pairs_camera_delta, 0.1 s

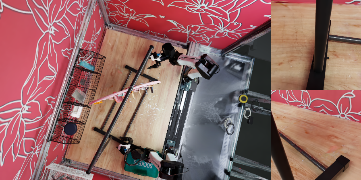R 88 -195 1196, -91 38 15, -36 -92 13, 66. L -117 392 1205, -89 -26 37, 30 -95 5, 70. Camera 1314, 0 -10 -100

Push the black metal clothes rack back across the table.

R: position x=+5 y=+31 z=-11 rotation rx=-0.6 ry=-5.5 rz=-10.8 grip=-2 | L: position x=-26 y=-20 z=-47 rotation rx=+2.6 ry=-12.3 rz=+7.9 grip=-5
